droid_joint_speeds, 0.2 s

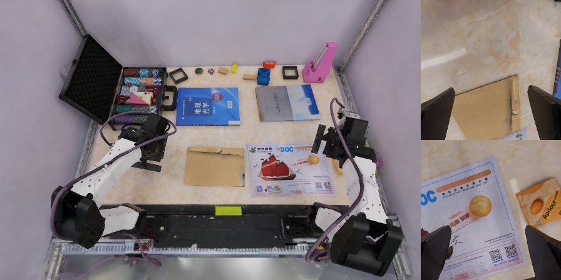R joints -16 57 41 -34 0 1, 251 -382 121, 60 -19 -78, -29 -96 1, 88. L joints -22 70 53 -58 -19 -102, 248 234 113, 34 21 -92, 93 -18 31, 88. Camera -158 27 953, 48 2 -88, 0 -100 -2

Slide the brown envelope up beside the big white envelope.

[0.00, 0.00, 0.00, 0.00, 0.00, 0.00, 0.00, 0.00, 0.01, 0.01, -0.01, -0.01, 0.00, 0.00]
